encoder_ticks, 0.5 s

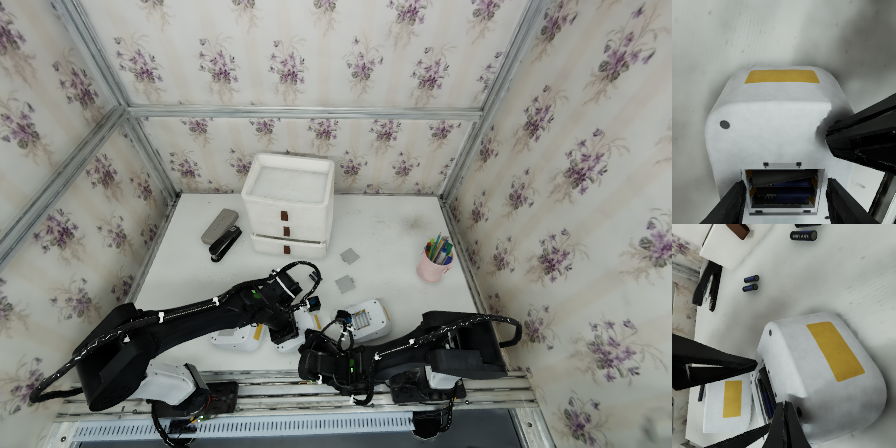R joints 84 92 31 10 43 100, 140 14 64, 73 42 -53, -15 -66 -74, 0. L joints -52 82 45 -35 8 21, 162 62 58, 9 -31 -95, -96 -28 0, 50. Camera -145 -16 882, 64 -7 -77, -6 -100 3
3004,3094,2402,2165,2537,3181,0,1460,2981,2560,1652,2142,2293,50

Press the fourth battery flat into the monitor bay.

3003,3094,2405,2152,2534,3182,0,1468,2959,2567,1628,2145,2305,20
